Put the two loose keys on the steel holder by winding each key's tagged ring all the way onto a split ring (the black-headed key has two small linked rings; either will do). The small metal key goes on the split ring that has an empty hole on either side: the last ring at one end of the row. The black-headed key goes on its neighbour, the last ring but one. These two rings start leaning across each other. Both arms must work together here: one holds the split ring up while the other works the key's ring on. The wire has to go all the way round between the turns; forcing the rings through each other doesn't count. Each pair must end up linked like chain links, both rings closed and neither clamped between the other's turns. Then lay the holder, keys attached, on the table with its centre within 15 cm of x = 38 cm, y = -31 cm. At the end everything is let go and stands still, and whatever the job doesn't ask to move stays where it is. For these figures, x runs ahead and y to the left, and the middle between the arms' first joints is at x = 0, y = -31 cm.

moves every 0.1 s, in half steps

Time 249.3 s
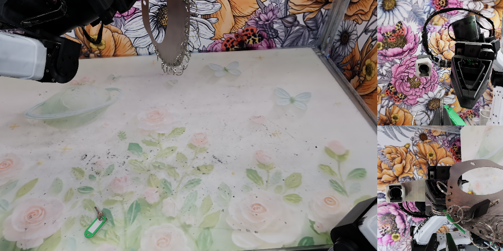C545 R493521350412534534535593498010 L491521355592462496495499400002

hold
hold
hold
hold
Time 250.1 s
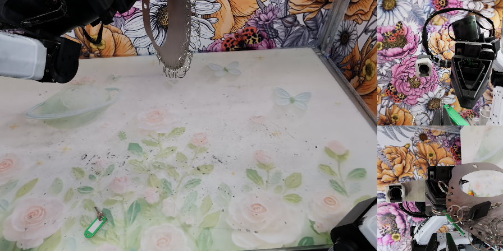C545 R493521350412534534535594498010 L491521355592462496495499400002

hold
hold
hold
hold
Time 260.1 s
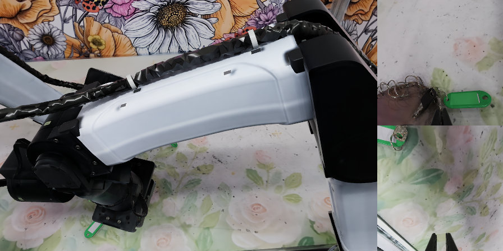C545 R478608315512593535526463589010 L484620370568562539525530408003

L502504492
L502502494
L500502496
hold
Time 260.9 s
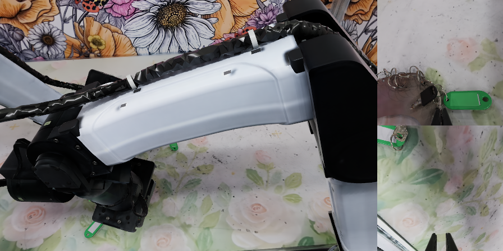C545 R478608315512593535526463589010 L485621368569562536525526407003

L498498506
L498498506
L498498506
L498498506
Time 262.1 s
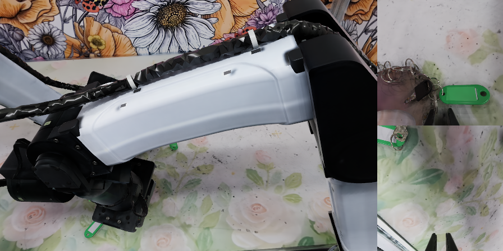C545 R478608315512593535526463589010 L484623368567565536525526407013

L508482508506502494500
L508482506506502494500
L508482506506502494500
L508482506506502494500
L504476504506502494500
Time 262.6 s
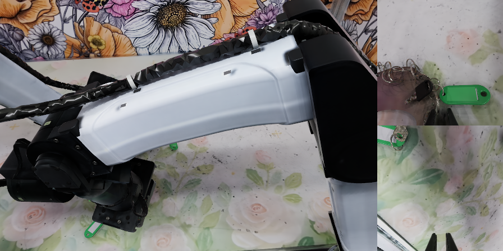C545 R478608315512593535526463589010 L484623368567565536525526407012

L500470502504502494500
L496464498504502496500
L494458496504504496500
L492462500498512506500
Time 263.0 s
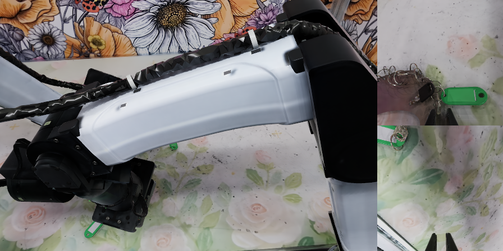C545 R478608315512593535526463589010 L484620367568564536524528407012

L488472503493518518500
L486478507488524527500
L484480505486528531500
L478494493480530537500
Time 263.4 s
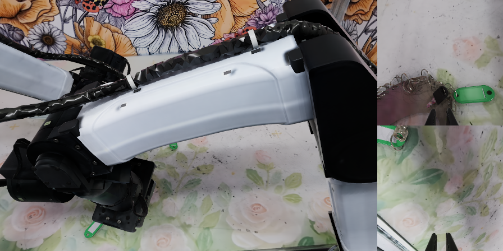C545 R478608315512593535526463589010 L484614372564571530511530405012

L473510484474532539500
L469524478470530542500
L463524476470530544500
L461520476472530545500
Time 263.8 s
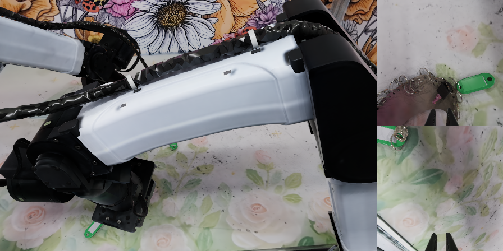C545 R478608315512593535526463589010 L483613374554583515491523403012

L461514478472530545500
L459512478472528545500
L459512476471528547500
L457510472471528547500
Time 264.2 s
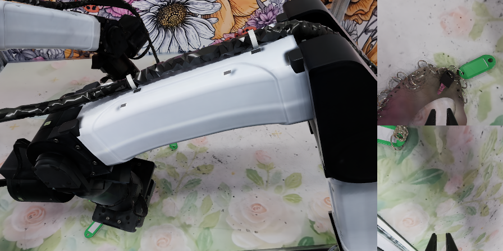C545 R478608315512593535526463589010 L480613377539592504475515404012

L458508470471530547500
L462508464474522537500
L468510458479514525500
L472508456481508517500
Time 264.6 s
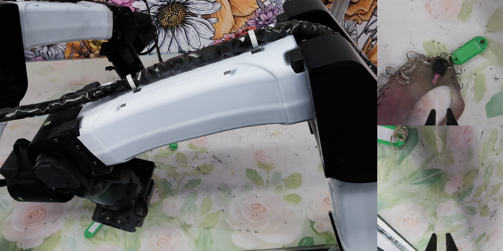C545 R478608315512593535526463589010 L477613377526596495464505407012

L480506467485504511500
L485504473487502509500
L489504477488500507500
L491502481490500505500
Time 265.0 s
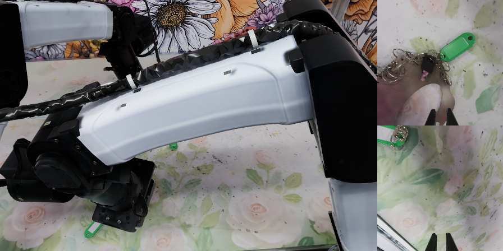C545 R478608315512593535526463589010 L475613374523597491463500407012

L495502488494500504500
L498502494
hold
hold
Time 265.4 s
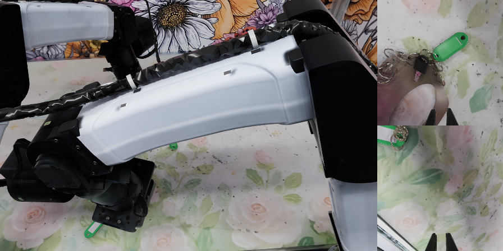C545 R478608315512593535526463589010 L475614373522597489463497407012

hold
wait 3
R472512494503500512506
R445524489507502524506
R423534488510504535507
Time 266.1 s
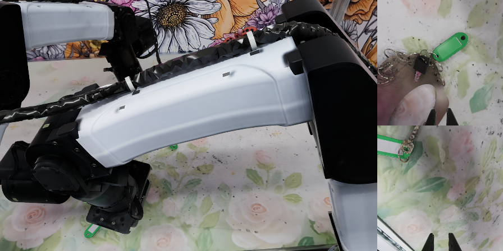C545 R474609314506593536528464589016 L475614373522597489463497407012

R419540488512506537505
R440534495510506529500
R448528501511506527500
R454522503511506523500
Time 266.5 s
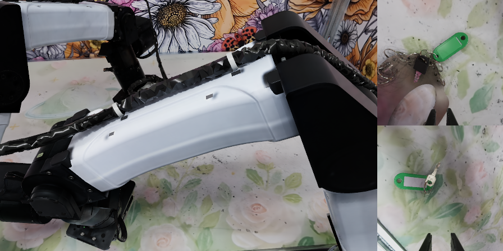C545 R464613312494592538534466588020 L475614373522597489463497407012

R456522502511506521500
R462524500511506519500
R470520502509506517500
R481518509509506511500
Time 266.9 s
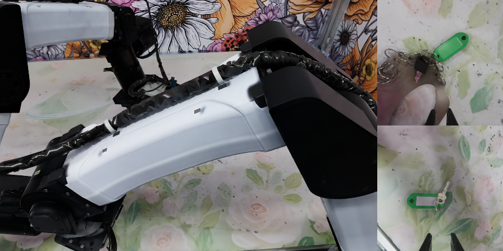C545 R458615311486590540538467587020 L475614373522597489463498407012

R489520513508506506500
R495522514506504502500
R499524514506504502492
R501524514506504500492
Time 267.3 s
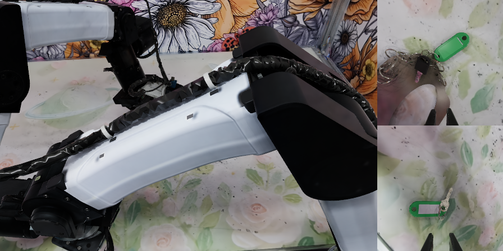C545 R457617311485590541539467586015 L475614373522597489463498407012

R501522512506502500495
R503518512
R505514512
R505510512
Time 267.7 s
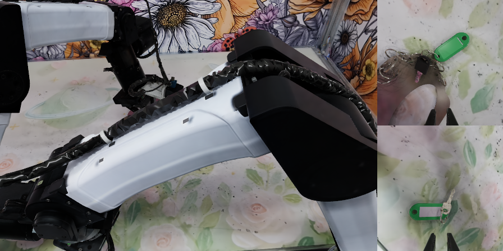C545 R456619311484590541539467586013 L475614373522597489463498407012

R505508512
R505508512
R505508512
R505508510
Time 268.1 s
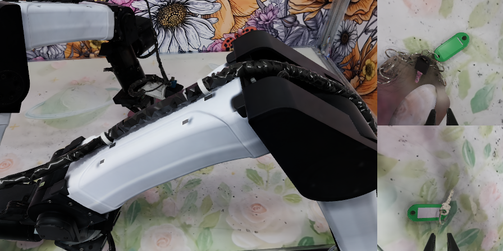C545 R457619312484589542539466586013 L475614373522597489463498407012

R504506508
R502504506
hold
hold
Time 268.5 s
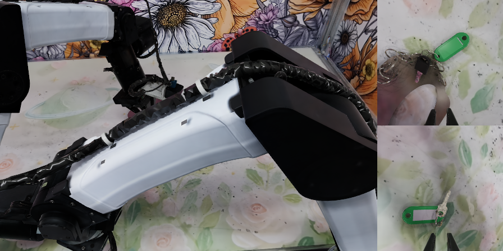C545 R457619313485589544540465585013 L475614373522597489463498407012

hold
hold
R500506500500494496500
R498512502500488494500
R496516504502484492500
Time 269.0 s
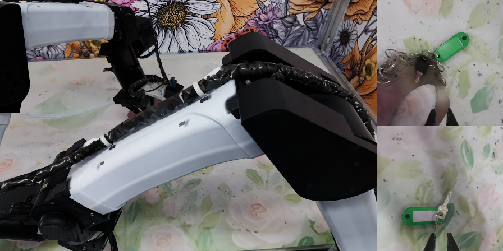C545 R457621313485589544537464586013 L475614373522597489463498407012

R496518506503480490500
R494512504502484492500
R494510504500490496500
R494508502500494498500
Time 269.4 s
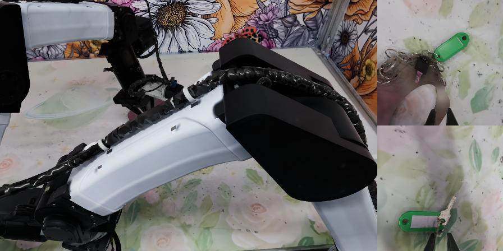C545 R457623314486589544529461587013 L475614373522597489463498407012

R494508504
R494508504
R496506502
hold
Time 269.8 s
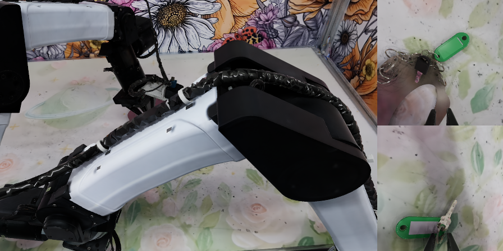C545 R456624315486589544529461588013 L475614373522597489463498407012

hold
hold
hold
R500500498498500502495
R500500498498500500495
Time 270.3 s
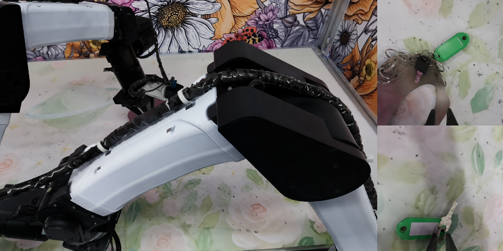C545 R456625315485589544528461588008 L475614373522597489463498407012

R500498498498500500495
R498496498498500502495
R498496498
R498496498
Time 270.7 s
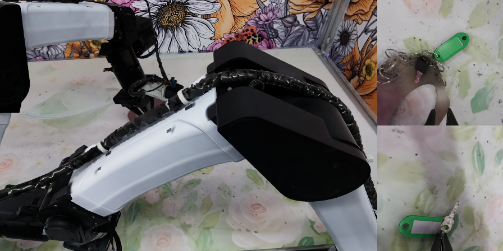C545 R456625315485589544529461588003 L475614373522597489463498407012

hold
hold
R498498498498500500507
hold
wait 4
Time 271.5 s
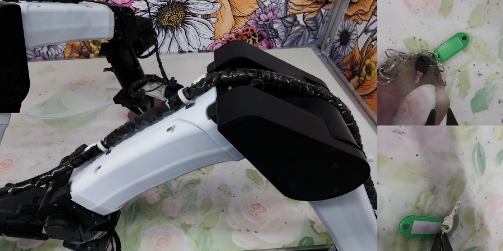C545 R456625315485589543529462588003 L475614373522597489463498407012

R500490498
R500482500
R512460505
R521438511
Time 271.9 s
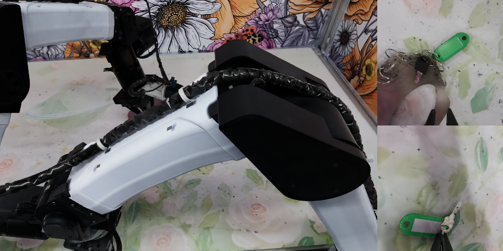C545 R458624314487590542527463589003 L475614373522597489463498407012

R531418516504500504500
R537404520504500506500
R545410520504500504500
R551424517504500500505
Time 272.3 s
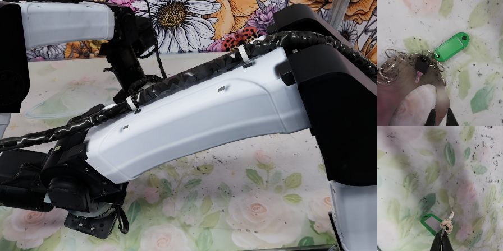C545 R461610317484589542530464589003 L475614373522597489463498407012

R541454512
R528476508
R518494505
R514498505
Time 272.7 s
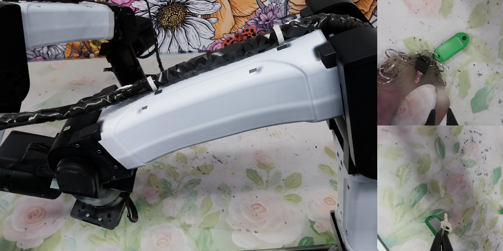C545 R464606317484590542529464589003 L475614373522597489463498407012

R510498505
R508496504
R506492504
R502490504
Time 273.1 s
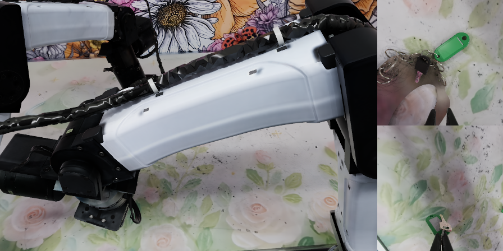C545 R466607317485590542528463589003 L475614373522597489463498407012

R500490506
R500494504
R500498504
hold
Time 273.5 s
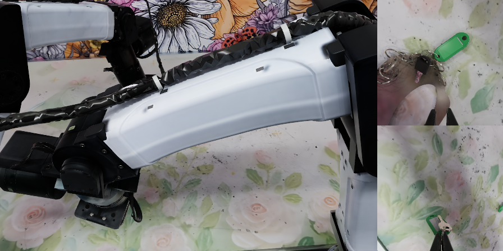C545 R466606318485589543529462588003 L475614373522597489463498407012

hold
hold
hold
hold
R498500500500500500490
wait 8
L500500500490460503500
L500498500480420507500
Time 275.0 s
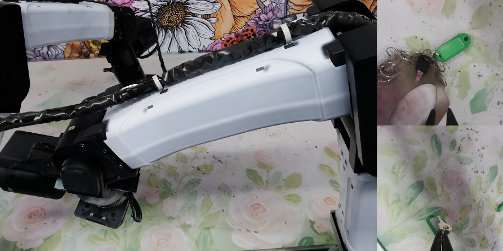C545 R466606318485589543529462588003 L475614373522597489471496404012

L500500500471388510500
L500500500467372512500
L500500498465362514500
L500498498463358514500
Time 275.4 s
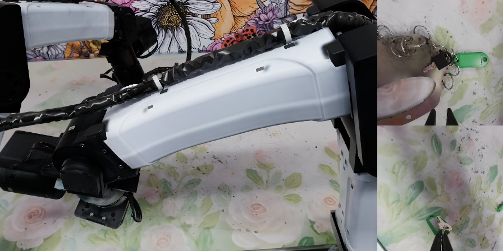C545 R466606318485589543529462588003 L476614374522597488530482406012

L500500498463356514500
L500500500463356514500
L500500500463356514500
L500500500463354514500
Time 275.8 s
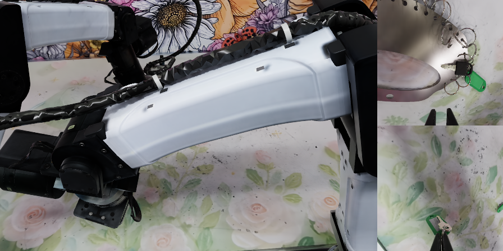C545 R465605318485589543529462588003 L476614375523597488583474451012

L500500498463354514500
L500500498463354514500
L500500498463354514500
L500500498463354514500
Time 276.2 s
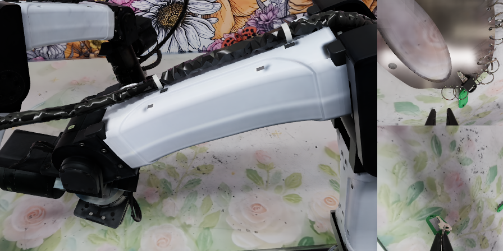C545 R466605318485589543529462588003 L476614376524596489597477512012

L498500500463354514500
L498500500463354516500
L500502496480382505500
L505506490498410498500
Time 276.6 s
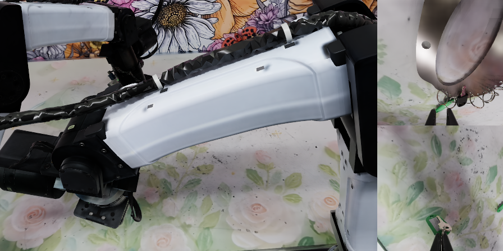C545 R466605318485589543529462588003 L475616375525596489564492577012

L507504486514432493500
L518480499531444488500
L525466517541452484500
L521470525543454484500
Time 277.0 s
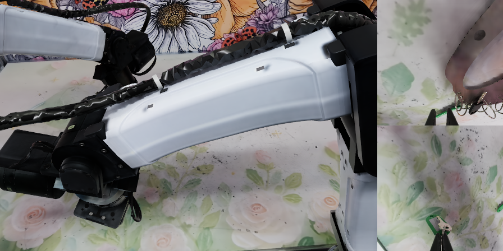C545 R466605318485589543529462588003 L476618369529596502541486590012

L515476527537464488500
L511480525535464488500
L513480521537462488500
L509476519533468490500
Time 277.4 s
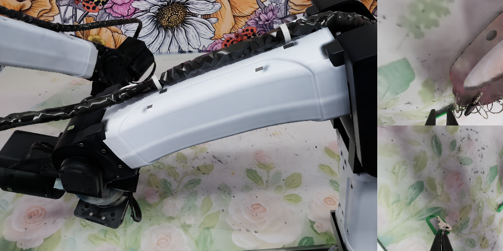C545 R466605318485589543529462588003 L476620368531594516525475594012

L509470523526478493500
L506468530522486493500
L499472524516490497500
L495476516514494499500
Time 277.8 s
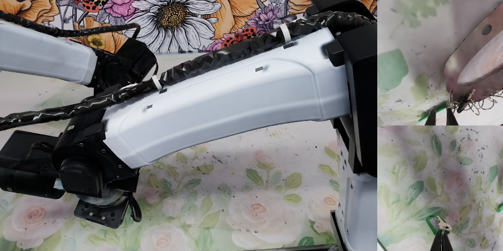C545 R466605318485589543529462588003 L478619370532592523519470593012

L493478512512496499500
L496480508510498499500
L498488506506498500500
L500496502
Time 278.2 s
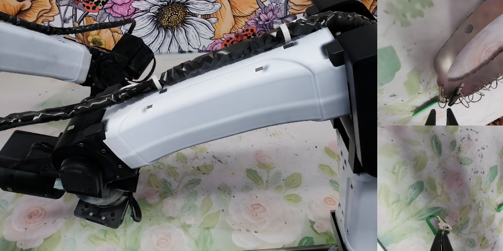C545 R466605318485589543529462588003 L477616371532590529517465592012

hold
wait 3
L502508500
L504514504
L506520506
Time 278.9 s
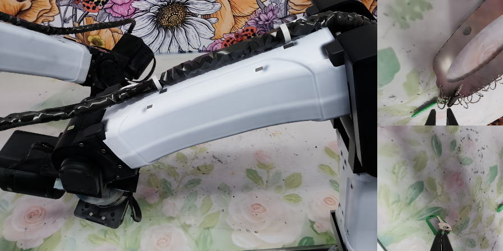C545 R466605318485589543529462588003 L477616372531590530517464592012

L508524508
L508526506
L508530504
L508528504
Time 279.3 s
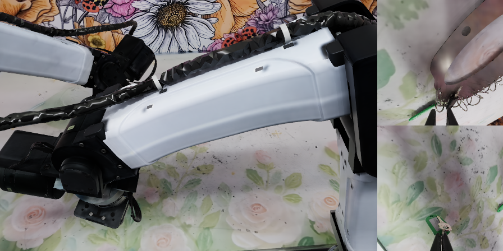C545 R466605318485589543529462588003 L478617373532590530517464592012

L508528504
L508528506
L506526504
L506522504
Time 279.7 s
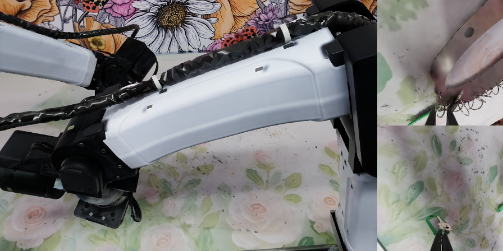C545 R466605318485589543529462588003 L478618373532590530517464592012

L506518502
L504518502
L504518502
L504518502
L504516502
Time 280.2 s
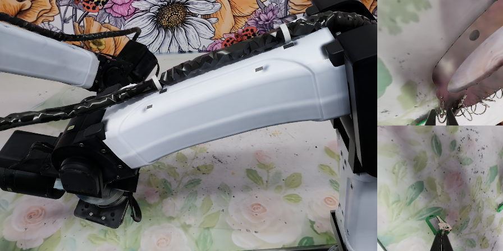C545 R466605318485589543529462588003 L478621373531591529517465592012

L504506502
L504496504
L504494504
L504496504
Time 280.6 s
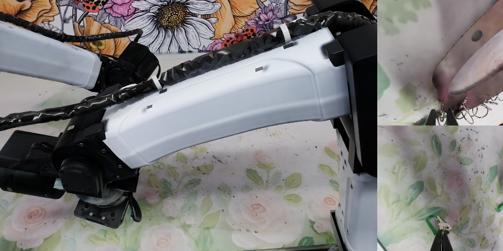C545 R466605318485589543529462588003 L479621373531591529517465592012

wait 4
L498502498
L498502496
L498502496500500500495
L498502496500500500495
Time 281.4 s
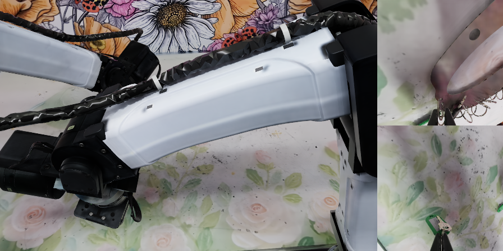C545 R466605318485589543529462588003 L479621373531590529517465592006

L498502496500500500495
L498502496
L498502496
L498502496
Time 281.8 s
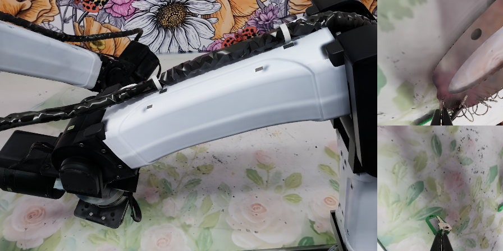C545 R466605318485589543529462588003 L479621373531590529517464592003

L498502496
L496502496498500500505
L496502496
L496502496
L496502496
L496502496
L496502496
L496502496
L496502496
L498502496
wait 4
R527500512500500500504 L498492500
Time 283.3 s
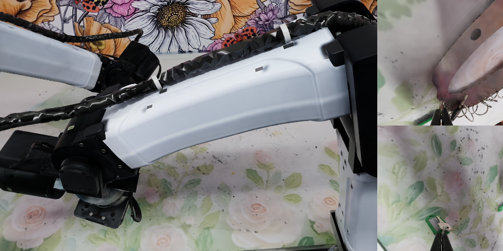C545 R466606318485589543529462588003 L479621374532590530517464592003

R555498525 L496484500498500504500
R568496530 L496480502
R574482534 L498472502498500506500
R568476534500498508500 L502464508500500506500
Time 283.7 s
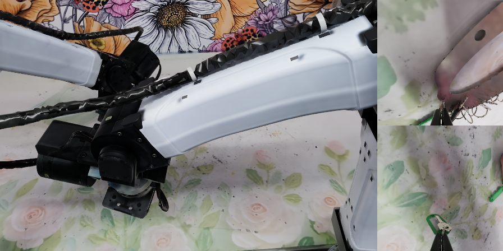C545 R477606323488589544529461587003 L478620372529592526518468593003

R565482528498496506500 L505460514
R567488528498496506500 L501442522506500500500
R567492528498496506500 L497428526508500496500
R555496521496496506500 L499430526510500495500
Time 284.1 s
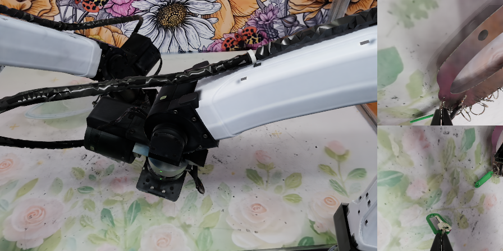C545 R488604329488589545530460587003 L478617371527593523518471594003

R543494522495500520500 L494414530512502493500
R535496524492504534500 L490404532515502491500
R535498526492506544500 L490392536515504489500
R522492529491508550500 L488386533515504489500
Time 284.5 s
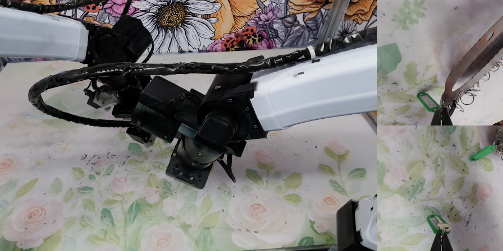C545 R498605334480588544539466586003 L475608374528593525517470594003

R508490529491508554500 L490386532513506489500
R502490528491506556500 L489390525513506491500
R502490528493506558500 L485400519513508491500
R501488526495506558500 L481406515512510493500
